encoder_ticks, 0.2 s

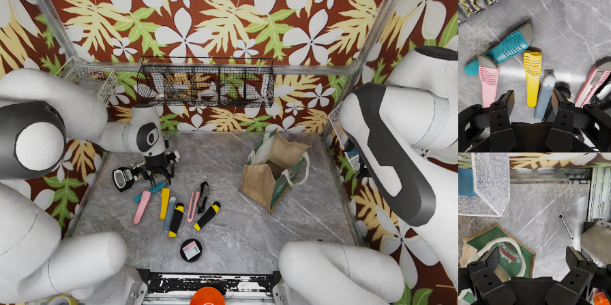R joints -7 -53 -10 -150 -9 99 33, 270 -411 381, 4 -2 -100, -100 0 -4, 85. L joints 16 3 -26 -145 -5 129 -58, 361 220 101, -34 -4 -94, 12 -99 0, 49. Camera -114 -61 887, 63 0 -77, 2 -100 1
1969,1440,1929,343,1948,3178,2421,85,2229,2086,1750,393,1986,3519,1384,49

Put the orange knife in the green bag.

1969,1440,1929,343,1948,3178,2421,85,2229,2093,1751,394,1988,3523,1381,49
